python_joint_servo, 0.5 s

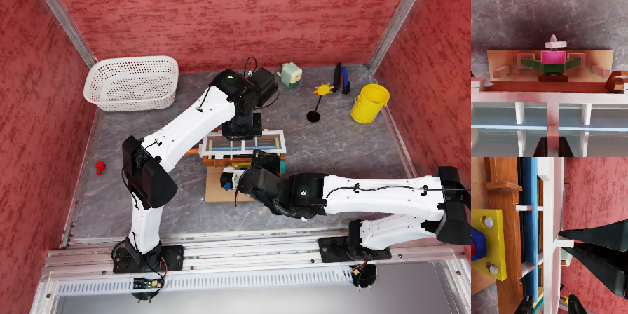R joints 75 76 53 -24 53 -44, 217 -27 199, 88 18 -44, 45 2 89, 26. L joints -48 116 120 -85 -7 -45, 290 8 190, 19 -4 -98, -5 -100 3, 8. Camera -133 34 831, 49 0 -87, -5 -100 -2
right.servo_j([1.302, 1.321, 0.932, -0.425, 0.919, -0.772])
right.gripper.move(0.026)
left.servo_j([-0.833, 2.020, 2.098, -1.480, -0.115, -0.781])
left.gripper.move(0.008)

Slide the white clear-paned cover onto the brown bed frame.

right.servo_j([1.236, 1.359, 0.899, -0.279, 0.860, -0.860])
right.gripper.move(0.020)
left.gripper.move(0.000)
